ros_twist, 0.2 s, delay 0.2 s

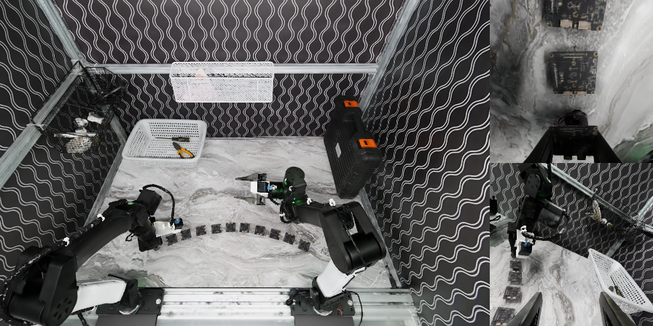R 297 -39 224, 5 100 2, 88 -6 48, 56. L 182 263 47, 2 1 -100, -92 -39 -3, 37. Camera -125 -62 879, 63 0 -78, 0 -100 0

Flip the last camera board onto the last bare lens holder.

right_twist: {linear: {x: 0.000, y: 0.000, z: 0.000}, angular: {x: 0.00, y: 0.00, z: 0.00}}
right_gripper: {position: 0.057}
left_twist: {linear: {x: -0.014, y: 0.000, z: -0.026}, angular: {x: 0.02, y: 0.05, z: 0.01}}
left_gripper: {position: 0.032}
